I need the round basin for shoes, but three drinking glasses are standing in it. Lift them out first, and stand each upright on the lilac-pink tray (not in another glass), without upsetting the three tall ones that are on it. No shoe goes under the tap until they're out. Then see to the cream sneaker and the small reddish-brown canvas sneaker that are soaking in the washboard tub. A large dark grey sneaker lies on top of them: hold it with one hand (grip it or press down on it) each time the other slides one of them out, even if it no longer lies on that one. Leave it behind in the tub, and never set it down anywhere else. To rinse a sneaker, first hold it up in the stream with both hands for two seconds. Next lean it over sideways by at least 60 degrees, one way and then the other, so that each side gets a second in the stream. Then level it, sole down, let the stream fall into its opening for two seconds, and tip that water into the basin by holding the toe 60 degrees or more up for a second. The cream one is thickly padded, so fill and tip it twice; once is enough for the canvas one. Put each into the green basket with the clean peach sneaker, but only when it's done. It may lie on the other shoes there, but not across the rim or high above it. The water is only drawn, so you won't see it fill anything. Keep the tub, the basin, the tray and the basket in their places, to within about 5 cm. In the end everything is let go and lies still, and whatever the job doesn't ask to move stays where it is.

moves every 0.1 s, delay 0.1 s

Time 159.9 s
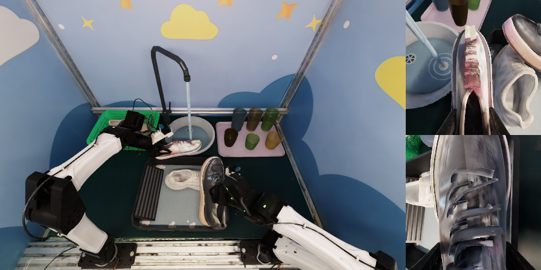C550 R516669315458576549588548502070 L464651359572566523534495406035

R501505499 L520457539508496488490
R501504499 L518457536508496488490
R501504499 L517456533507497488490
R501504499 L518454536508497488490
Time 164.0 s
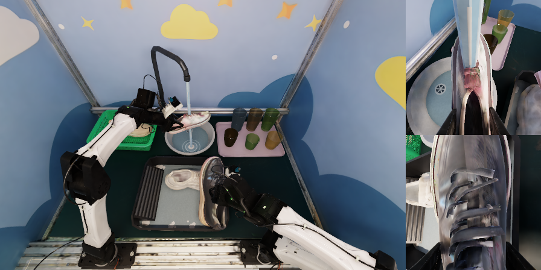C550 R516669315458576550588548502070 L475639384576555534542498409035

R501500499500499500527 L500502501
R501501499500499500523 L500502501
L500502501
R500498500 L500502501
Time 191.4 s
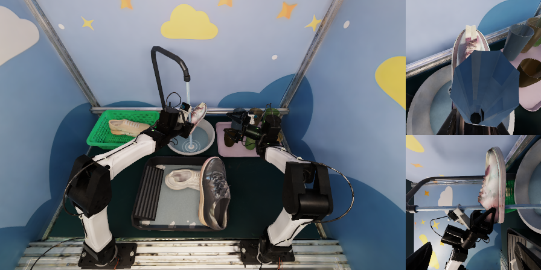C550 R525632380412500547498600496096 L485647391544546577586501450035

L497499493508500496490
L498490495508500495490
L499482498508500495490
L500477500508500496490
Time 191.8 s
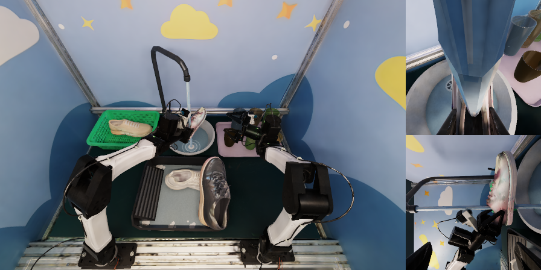C550 R525632380412500547498600496096 L485652389545545577586501449035

L500479500507500496490
L499483499505500497490
L499488498504500498490
L498491498503500499490
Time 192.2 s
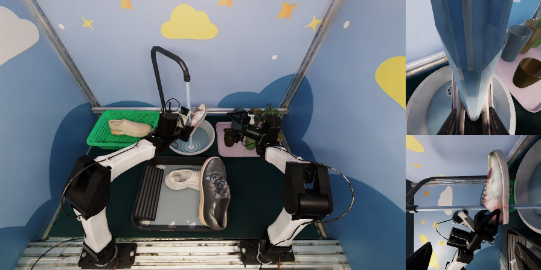C550 R525632380412500547498600496096 L485649390546540579586501449035

L499494499
L500498500
hold
L499503500
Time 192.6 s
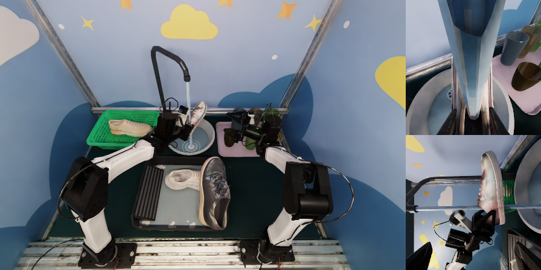C550 R525632380412500547498600496096 L485646389547538580586501449035

L499503500
L499503500
L500502500
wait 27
L500498502502500498490
L500495504505500497490
L500490508511500493490
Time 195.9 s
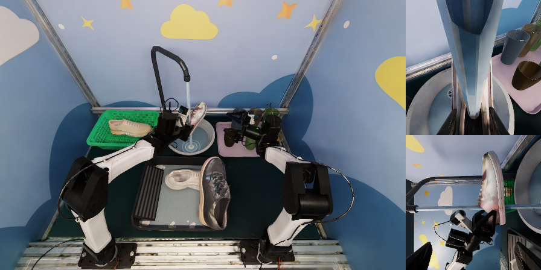C550 R525632380412500547498600496096 L485647389546538580586501450035

L500484512517500489490
L499481515520500487490
L500476518523501485490
L500474520525501484490
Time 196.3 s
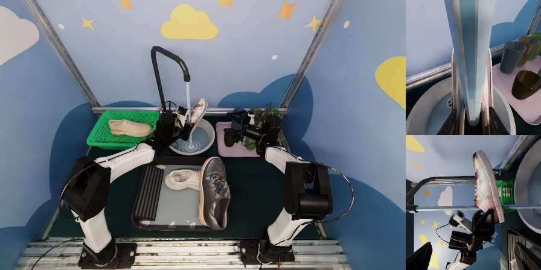C550 R525632380412500547498600496096 L486643391549521584586501449035

L498477521525500484490
L497479519525500485490
L497478517524501485490
L497476515525501485490
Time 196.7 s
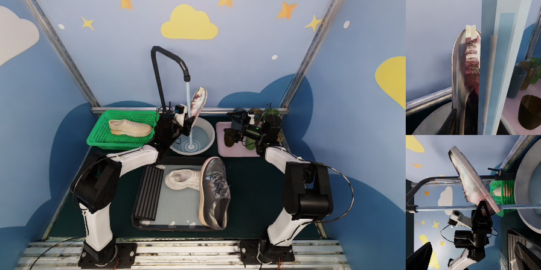C550 R525632380412500547498600496096 L486638398550497587587501450035

L496472515526501484490
L496466515527501483490
L495460514528502482490
L494458512528502482490
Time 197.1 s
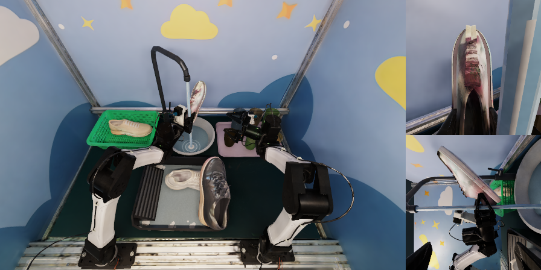C550 R525632380412500547498600496096 L487635403548474584587501451035

L493460510528502482490
L493469507523502485490
L493480504517502489490
L494491502510502493490
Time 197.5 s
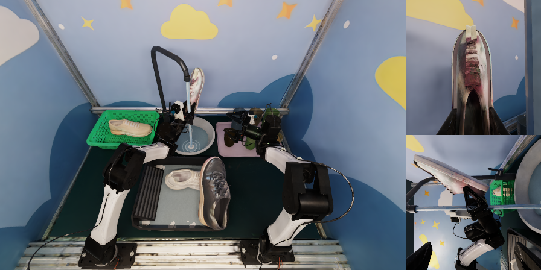C550 R525632380412500547498600496096 L487626407543450575587501451035

L495498501505502496490
L496503502502502498490
L496507504
L497509505
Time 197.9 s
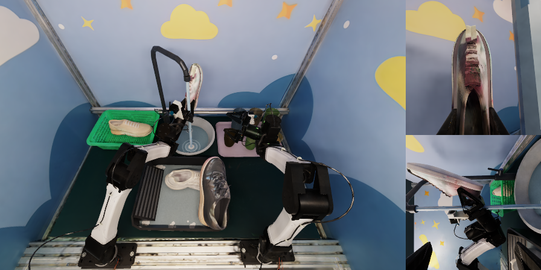C550 R525632380412500547498600496096 L486622406540442571587501451035

L497510506
L498510506
L499508505
L500504502
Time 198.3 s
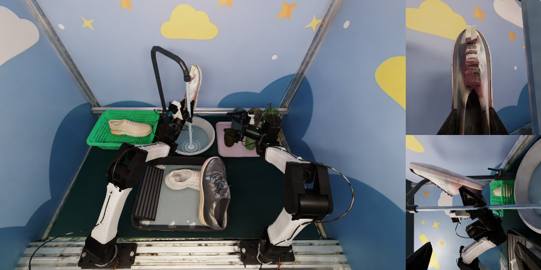C550 R525632380412500547498600496096 L485624407541443571587500450035

hold
L501498499
L501497499
L501498500
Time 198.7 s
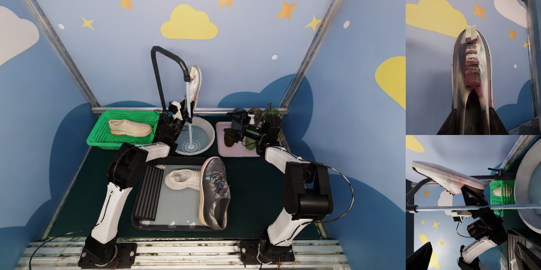C550 R525632380412500547498600496096 L485625408541443571586500449035

hold
hold
hold
hold
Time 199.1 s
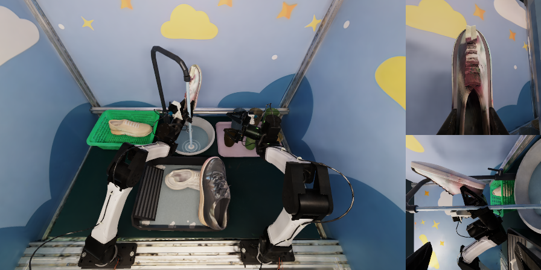C550 R525632380412500547498600496096 L485624408541443571586500449035

hold
L497502495498497501490
L494502490497494502490
L487507479493487504490
L480504468491481505490
L475489458493476504490
L472476454497475503490
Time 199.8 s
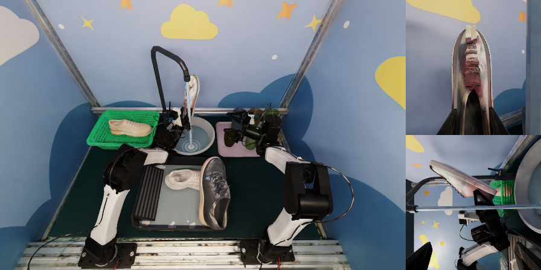C550 R525632380412500547498600496096 L482635401535457583592500461035

L466471455498473502490
L460474458498472502490
L466482471498478501490
L465488474496478501490
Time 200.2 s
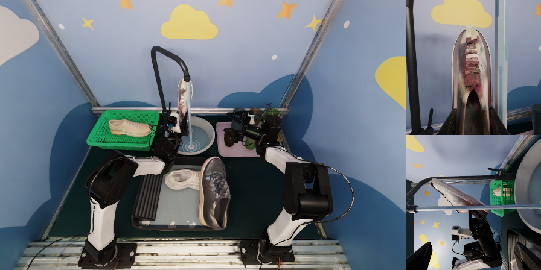C550 R525632380412500547498600496096 L475628389517460590598502483035

L464493473493477502490
L461495470490475503490
L459492469488475503490
L456492473488475502490
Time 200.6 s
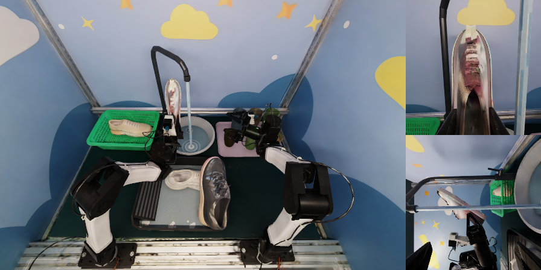C550 R525632380412500547498600496096 L466625382497467594600502504035

L454496476486474502490
L453503481484474502490
L454510484481475503490
L455514488480476503490
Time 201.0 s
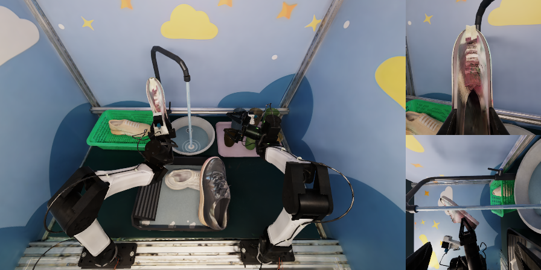C550 R525632380412500547498600496096 L455620376475474593597500526035

L454516491479477502490
L454517495480477500490
L452514499481477498490
L450513502482477496490
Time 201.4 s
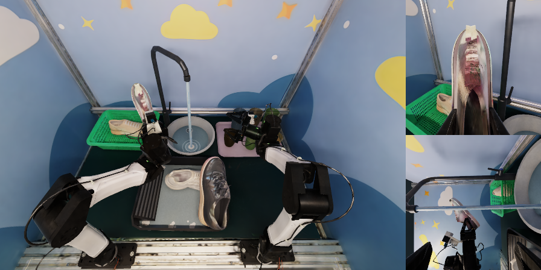C550 R525632380412500547498600496096 L441623375452492587587506549035

L451516503483477495490
L452522504482477494490
L452529504482476494490
L455541507480476494490
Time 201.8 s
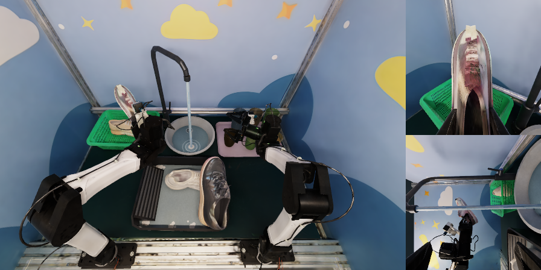C550 R525632380412500547498600496096 L430621379437504578578503563035

L456552507478477496490
L465549499480482499490
L466547495481483499490
L467541496483482497490
